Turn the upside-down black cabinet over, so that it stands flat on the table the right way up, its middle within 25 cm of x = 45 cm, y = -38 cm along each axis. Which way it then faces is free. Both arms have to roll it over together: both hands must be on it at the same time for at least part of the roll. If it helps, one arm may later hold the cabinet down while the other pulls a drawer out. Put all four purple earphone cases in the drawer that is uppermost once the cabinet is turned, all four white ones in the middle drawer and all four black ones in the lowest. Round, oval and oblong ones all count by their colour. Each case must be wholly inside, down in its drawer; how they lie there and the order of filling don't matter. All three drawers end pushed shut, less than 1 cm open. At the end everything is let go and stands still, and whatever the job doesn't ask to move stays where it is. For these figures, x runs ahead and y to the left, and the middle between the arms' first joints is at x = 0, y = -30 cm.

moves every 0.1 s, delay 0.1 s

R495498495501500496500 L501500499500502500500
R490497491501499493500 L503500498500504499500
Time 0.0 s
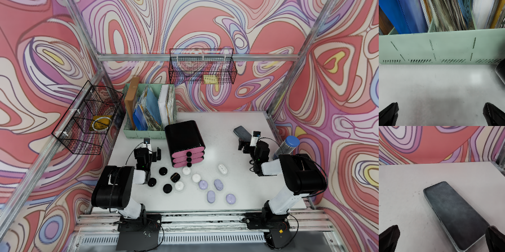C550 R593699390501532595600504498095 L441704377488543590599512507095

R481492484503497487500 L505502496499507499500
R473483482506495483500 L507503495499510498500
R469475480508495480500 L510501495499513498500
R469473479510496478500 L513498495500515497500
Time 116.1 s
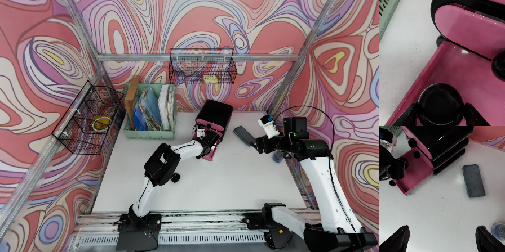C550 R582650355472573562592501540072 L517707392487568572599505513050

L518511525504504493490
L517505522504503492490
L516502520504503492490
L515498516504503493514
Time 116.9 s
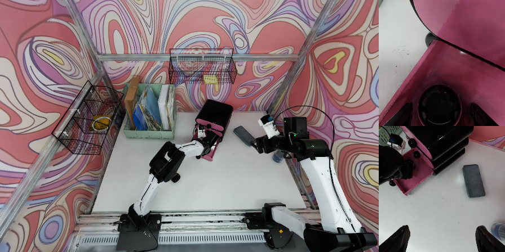C550 R582650355472573562592501540072 L519713397489568572599504512062

L504464481501502495500
L500455476499509495500
L497452473498515495500
L490461468496520496500
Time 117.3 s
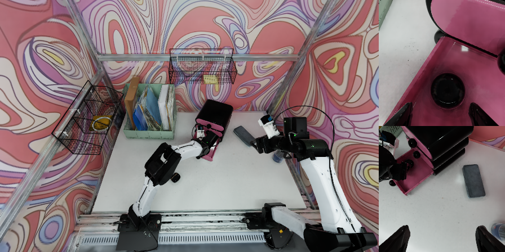C550 R582650355472573562592501540072 L516707390490570571599505509062

L489471467495523496500
L493481474496521496500
L493487475496521496500
L494489474496522496500
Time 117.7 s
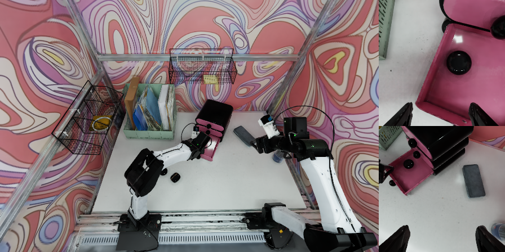C550 R582650355472573562592501540072 L508699379501574567600506492062

L495490473497521495500
L494490472497521495506
L493492471497521495506
L492496469496521496500
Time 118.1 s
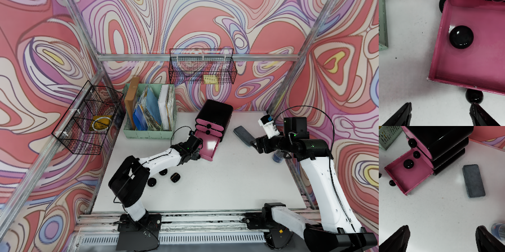C550 R582650355472573562592501540072 L500699367511580560596506474068

L491498468496522496500
L491500467496523496500
L491502467495522496500
L491504466495522496500
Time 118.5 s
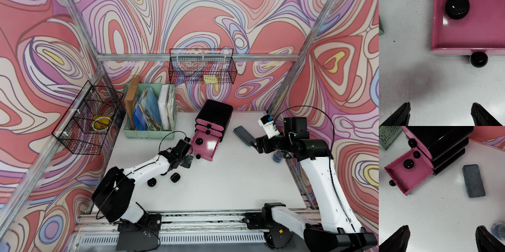C550 R582650355472573562592501540072 L493700358518583553592506460068

L492505465496523496500
L492507464496523496500
L494506467496522496500
L497504472497519495500
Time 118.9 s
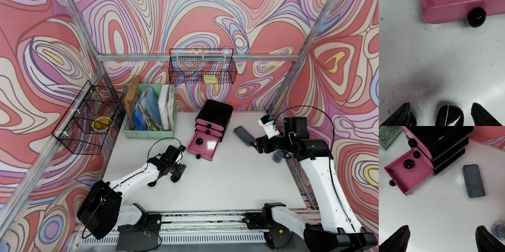C550 R582650355472573562592501540072 L485704347524586544584504446068

L500503477498517495500
L502502481499515495500
L504500485499513495500
L506497491500510494500
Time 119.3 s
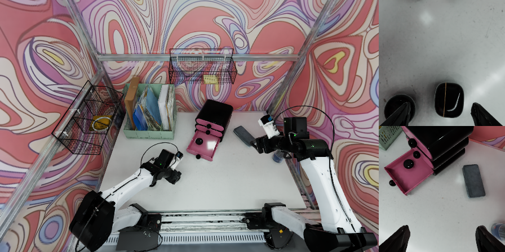C550 R582650355472573562592501540072 L481706339528588537577502436068

L507497492501508494500
L507496493502506494500
L506497493502505494500
L506496493502504494500
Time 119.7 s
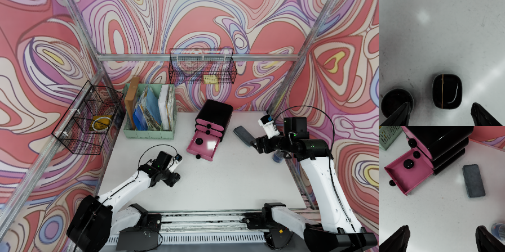C550 R582650355472573562592501540072 L480707336529589535574502433068

L506496494502504494500
L506497494502504494500
L507496497502504494500
L508496499501503494500
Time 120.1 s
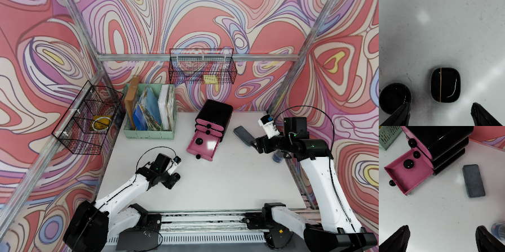C550 R582650355472573562592501540072 L478708334529589536574503432068

L509495501501503494500
L510495502501503493500
L510494502502503493500
L510494502502503493500
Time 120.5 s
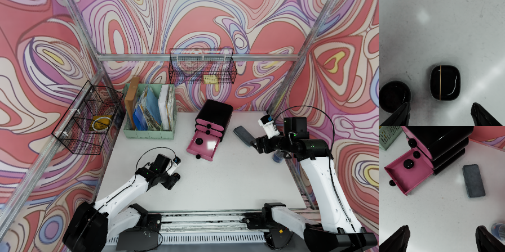C550 R582650355472573562592501540072 L478708333530589535574502432068

L510494502502503494500
L508495503502502495500
L505496503502502497500
L503498502
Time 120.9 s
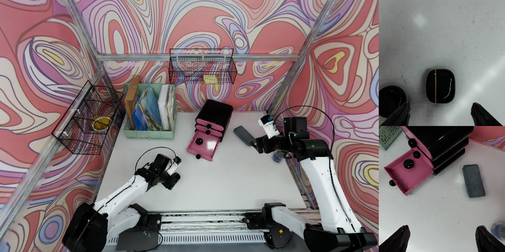C550 R582650355472573562592501540072 L480707334535587535572499431068

hold
hold
hold
hold
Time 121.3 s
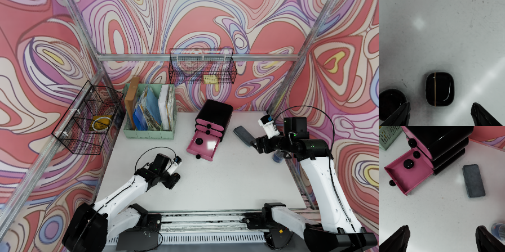C550 R582650355472573562592501540072 L481707334536586536572499430068

L501514501499499501500
L503527502498499502500
L504533504498499502500
L504531507
L505518511503498500500
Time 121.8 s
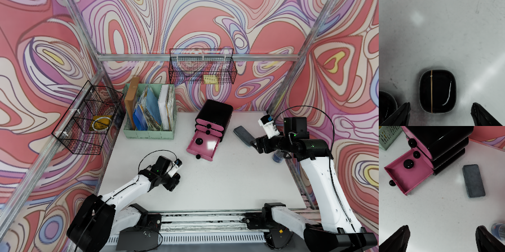C550 R582650355472573562592501540072 L480715333534588532571498430068

L506511512504498499500
L505506510504498500463
L503504507502498500463
L501503504501498501481
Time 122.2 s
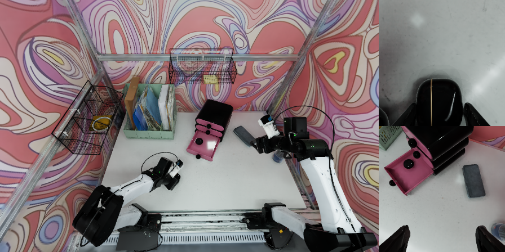C550 R582650355472573562592501540072 L482719335535587534571499430049

L499503502500497501485
L498490502501497501485
L497478503501498500485
L495468501
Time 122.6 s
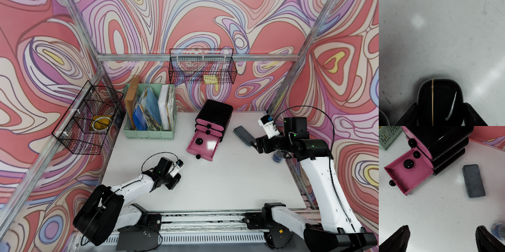C550 R582650355472573562592501540072 L482718335535587535571499430047

L495462501
L503465504500502499490
L511473505497504499490
L521478513497506498490
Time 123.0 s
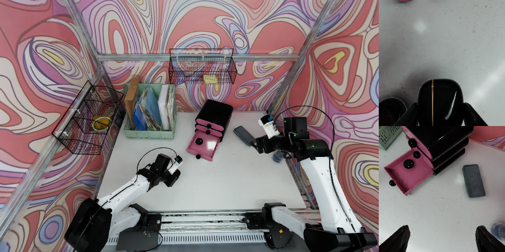C550 R582650355472573562592501540072 L482707337538584538571500430047

L528480520499507497490
L532479525501507496490
L526483519502506496490
L528483522503506496490
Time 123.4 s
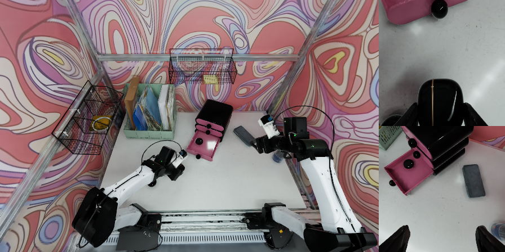C550 R582650355472573562592501540072 L489703342541584535568497426047

L531483526504506495490
L538481533504507495490
L531483527504505495490
L532483527505506495490
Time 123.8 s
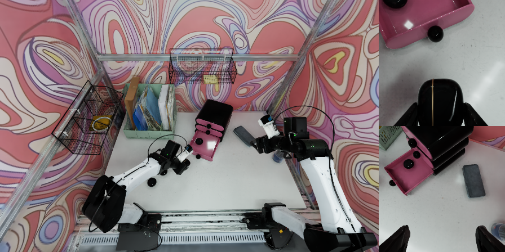C550 R582650355472573562592501540072 L497700349545583533564496423047

L533484527505506495490
L539484533505507494490
L531486526504506495490
L531487526505506495490
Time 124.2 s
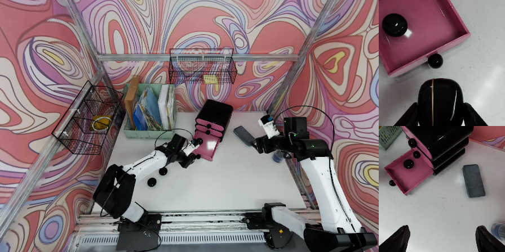C550 R582650355472573562592501540072 L505698357549580533560496420047

L534488527505506495490
L540488533505507494490
L533489526505506495490
L532491525505506494490
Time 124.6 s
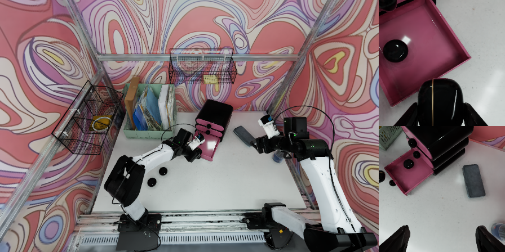C550 R582650355472573562592501540073 L513696365553578533556497417047

L534492527505507494490
L541493533506508494490
L533494526505506495490
L532498524506506495490
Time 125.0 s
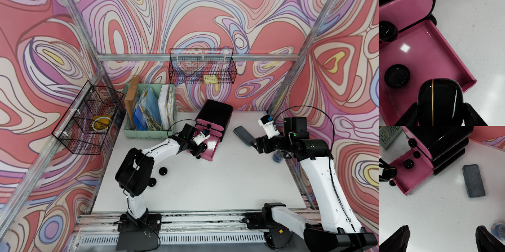C550 R582650355472573562592501540073 L521696373558574533552497415047

L533502526506507494490
L536504531506507494490
L534513530505506495490
L530519528504504496490
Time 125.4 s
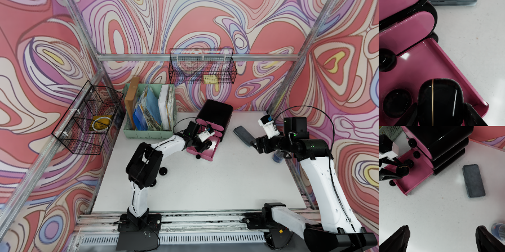C550 R582650355472573562592501540073 L529699381562571533548499412047

L526521524503503497490
L523521521503502497490
L519516517503502497490
L518512515503502497490
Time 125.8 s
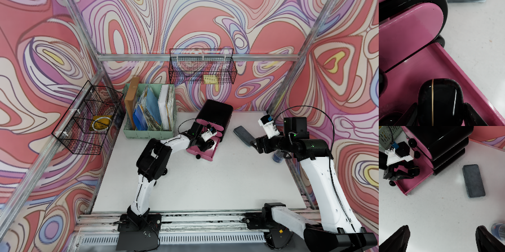C550 R582650355472573562592501540073 L533708387563571532547498412047

L517507513503502497490
L515504511503502497490
L513501508503502497514
L512499506502502498513
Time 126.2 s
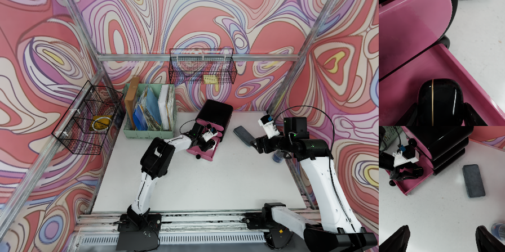C550 R582650355472573562592501540073 L535712390563570532547499411048

L506494497501502499510
L501491488499502500500
L496483481
L493471477
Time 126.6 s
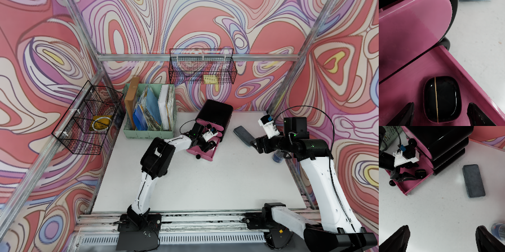C550 R582650355472573562592501540073 L535712389563570532546499411059

L485465477497497502500
L476467477495493504500
L467478475492489507500
L472492481492490508500
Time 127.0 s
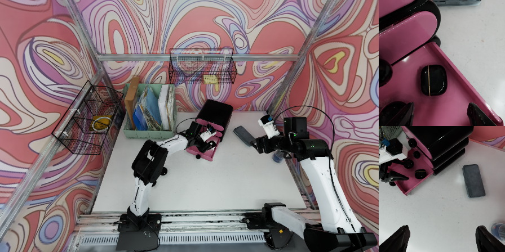C550 R582650355472573562592501540073 L530701383562571532547498412059

L469501480491489508500
L464505479490489509500
L456506474489488509500
L465500483492489507500
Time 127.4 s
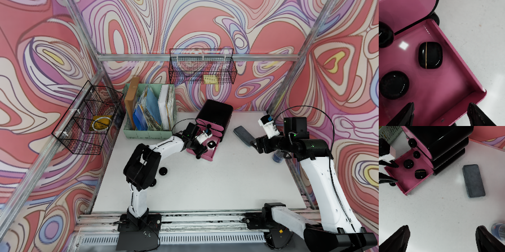C550 R582650355472573562592501540073 L522701375555578530554495416059

L465499483493489506506
L465501481493489507506
L458505474491488508500
L467503482493490507500
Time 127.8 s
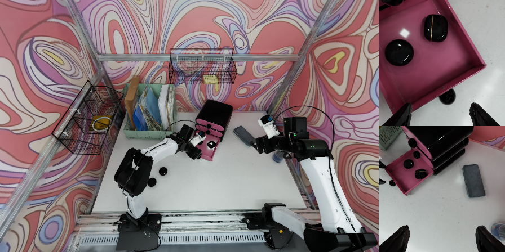C550 R582650355472573562592501540073 L512700369548583530560493421064

L467503482493490507500
L465505480493489507500
L458508474491488508500
L466505480493490507500
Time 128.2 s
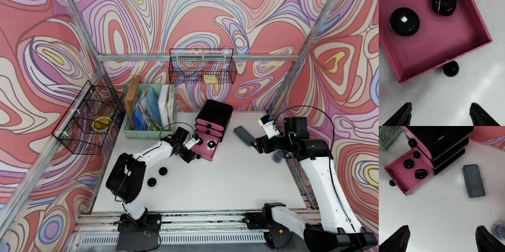C550 R582650355472573562592501540073 L502701363541587528567492426065

L467504481494490507507
L465506479493489507507
L458509473492488508500
L466506480493490507500
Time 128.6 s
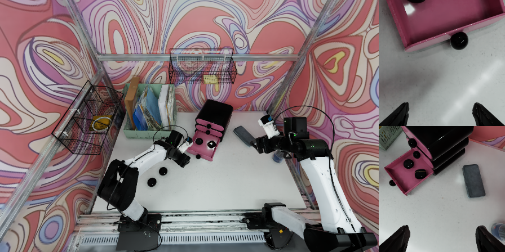C550 R582650355472573562592501540073 L492702357535590526573492432071

L467505479493490507500
L465506477493489508500
L458509471492488509500
L466507477493490507500
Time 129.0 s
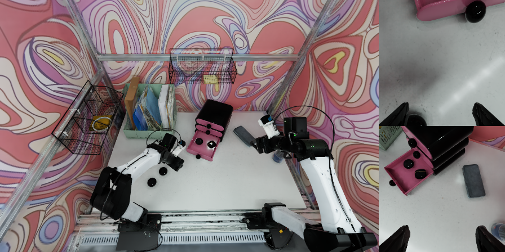C550 R582650355472573562592501540073 L483703351528593525578493438071

L466506478493490507500
L464507476493489508500
L458508470492488509500
L468506476493491508500
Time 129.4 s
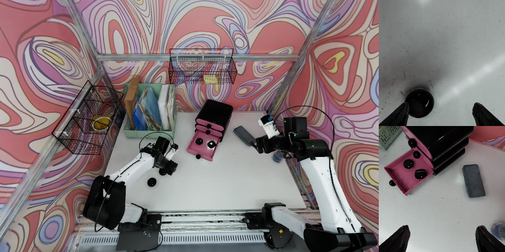C550 R582650355472573562592501540073 L472705344521595523584494447071

L467505476494491507500
L466506474493491507500
L462506470493491508500
L471504476494494507500
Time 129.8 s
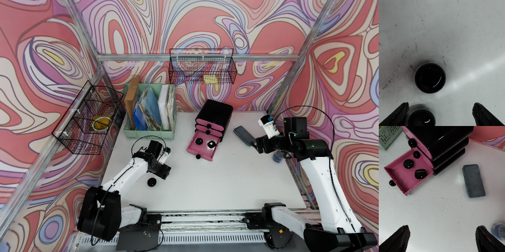C550 R582650355472573562592501540073 L464706339516596521589496454071

L475504479495496506500
L477504481495498505500
L477504480495498504500
L481503482495499504500
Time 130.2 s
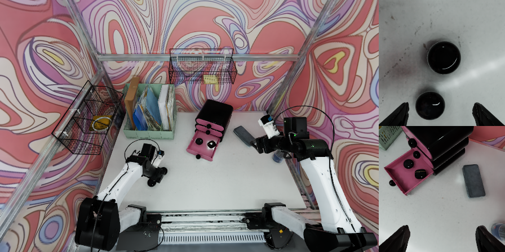C550 R582650355472573562592501540073 L457706335512597521591498459071

L485503483495499504500
L487503485495500503500
L488503486496499503500
L488503486496499503500
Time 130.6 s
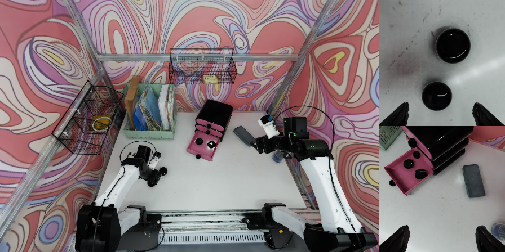C550 R582650355472573562592501540073 L453706333510597520592499460071

L489503486496499503500
L490502487495499502500
L492502488495500502500
L495502490496500502500
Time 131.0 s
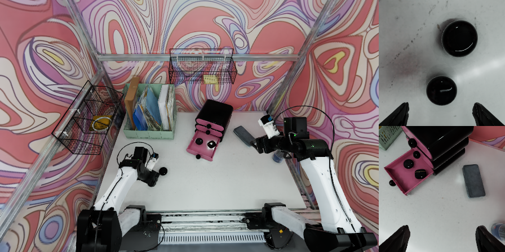C550 R582650355472573562592501540073 L450706331509597520592499461071

L497502491496500502500
L497502492496500502500
L497503492496500501500
L497503492496500501500
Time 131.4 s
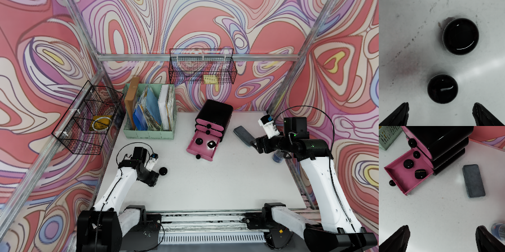C550 R582650355472573562592501540073 L450706331509598520592499461071

L497502493496499501500
L498502494497499501500
L498501497
hold
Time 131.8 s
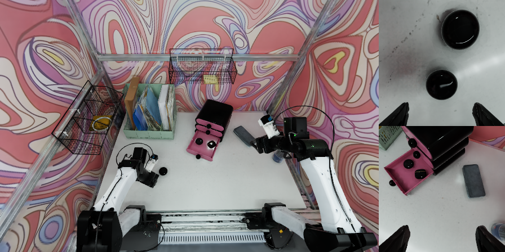C550 R582650355472573562592501540073 L449707329509598517592499461071

hold
hold
hold
L501513501
L502526500499500500500
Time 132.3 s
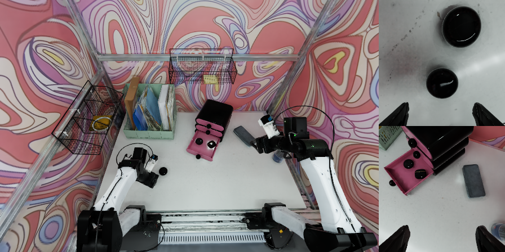C550 R582650355472573562592501540073 L449707328508598516592499461071

L503532501
L503529506
L502519512505499500500
L502513513506499500500
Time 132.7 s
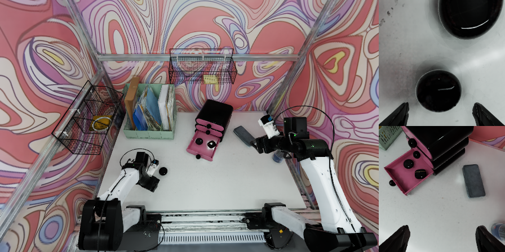C550 R582650355472573562592501540073 L449717326507599511592497462071

L503508512505500500463
L503504509504500500463
L503502507503500500481
L503501505503500500485
